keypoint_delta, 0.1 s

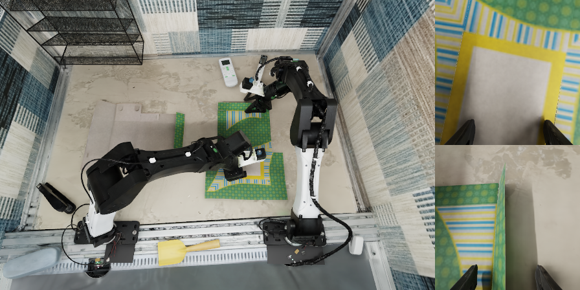R 126 784 488, -71 70 -6, 1 10 100, 56. L 90 789 233, 48 87 8, 17 0 -99, 64. Camera 807, 1 93 37, 100 -1 0

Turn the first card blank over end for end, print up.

R502490518500511524500489525 L491518495482506496483510487
